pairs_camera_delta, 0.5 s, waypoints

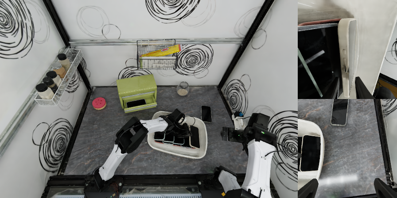R 440 190 744, 6 18 98, 99 9 -7, 93. L 256 235 890, 76 52 38, 62 -41 -67, 24. Camera 887, 0 -64 -77

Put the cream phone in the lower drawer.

R: position x=+0 y=+0 z=+0 rotation rx=-0.1 ry=-0.1 rz=+0.0 grip=+1 | L: position x=+15 y=+3 z=-2 rotation rx=+0.0 ry=-0.3 rz=+0.0 grip=+1
